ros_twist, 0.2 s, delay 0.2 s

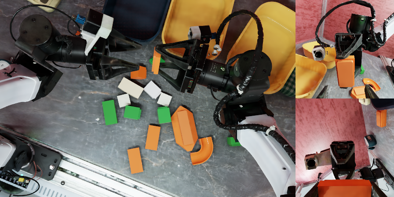R 325 48 188, -6 100 -7, -29 -9 -95, 63. L 307 101 196, 26 -96 0, -93 -25 28, 49. Camera 154 22 743, 14 4 -99, 36 -93 2

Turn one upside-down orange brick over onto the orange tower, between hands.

right_twist: {linear: {x: 0.000, y: 0.001, z: 0.001}, angular: {x: 0.02, y: 0.00, z: 0.01}}
right_gripper: {position: 0.022}
left_twist: {linear: {x: 0.000, y: 0.000, z: 0.000}, angular: {x: 0.00, y: 0.00, z: 0.00}}
left_gripper: {position: 0.050}
